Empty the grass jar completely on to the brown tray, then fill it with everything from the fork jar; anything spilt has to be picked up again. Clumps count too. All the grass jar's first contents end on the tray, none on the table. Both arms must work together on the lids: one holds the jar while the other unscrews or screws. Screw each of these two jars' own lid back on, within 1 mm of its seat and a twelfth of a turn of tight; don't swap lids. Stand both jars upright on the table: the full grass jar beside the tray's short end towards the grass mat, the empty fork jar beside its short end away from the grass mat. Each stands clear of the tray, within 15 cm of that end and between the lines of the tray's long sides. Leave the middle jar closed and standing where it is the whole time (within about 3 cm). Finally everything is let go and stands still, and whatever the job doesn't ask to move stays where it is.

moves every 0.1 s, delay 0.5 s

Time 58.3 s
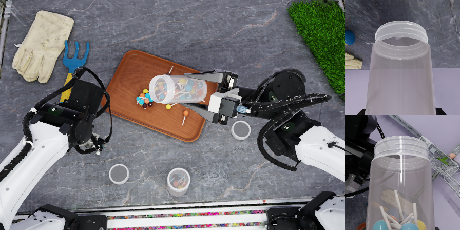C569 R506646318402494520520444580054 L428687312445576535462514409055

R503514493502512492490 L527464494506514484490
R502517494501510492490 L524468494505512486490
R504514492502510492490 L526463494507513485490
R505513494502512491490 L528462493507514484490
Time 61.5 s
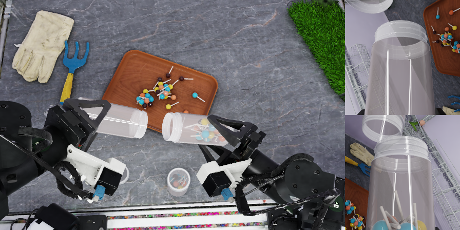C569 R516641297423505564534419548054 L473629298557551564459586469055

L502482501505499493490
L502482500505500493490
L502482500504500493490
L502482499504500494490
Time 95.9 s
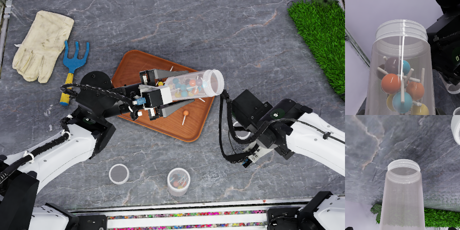C569 R571694315538587530435502576082 L512652323597495524523548415055

R473504503491496517500
R475503505492497516500
R477502505493498515500
R479501504494498513500
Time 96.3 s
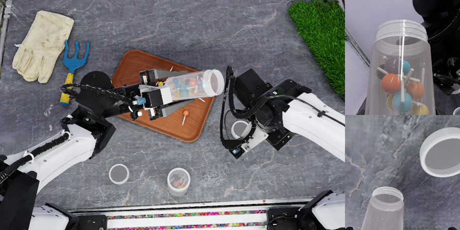C569 R564698317522596514435503576082 L512652323597495524523548415055

R479500505494498513500
R479500505494498513500
R481500504495498512500
R484499502496498510500
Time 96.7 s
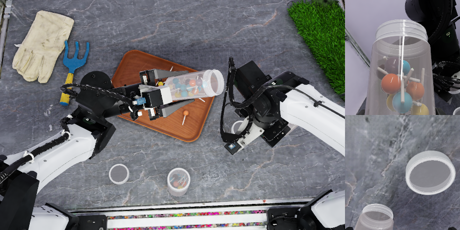C569 R560701318512599506434503575082 L512652323597495524523548415055

R487498501498498508500
R488497502499498507500
R489496502499499506500
R490496503499499506500
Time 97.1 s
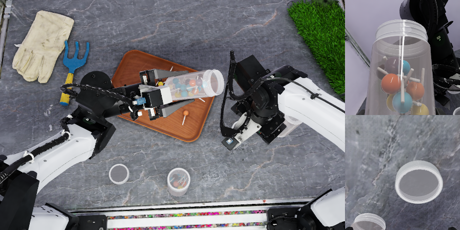C569 R557702319506600501434503575082 L512652323597495524523548415055

R491497502499499505500
R495499500499499504500
R497500499
hold
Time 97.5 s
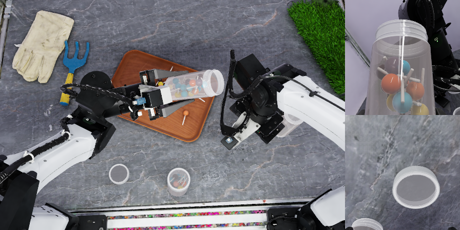C569 R556702319504600500433503575082 L512652323597495524523548415055

hold
hold
hold
R500504500
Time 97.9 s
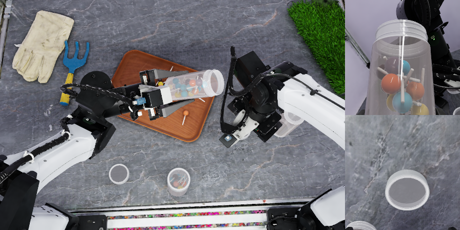C569 R553701319499600499433500574082 L512652323597495524523548415055

R500507500
R500508500
R500510498
R501512496
R501512496
R501512496
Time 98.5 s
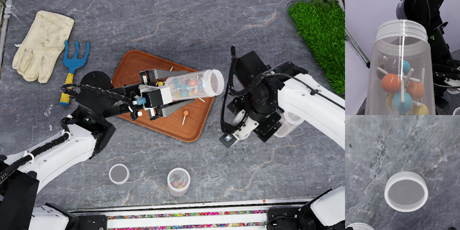C569 R553701320498600499433499574082 L512652323597495524523548415055

R500513496
R500512495
R500512495
R500512496
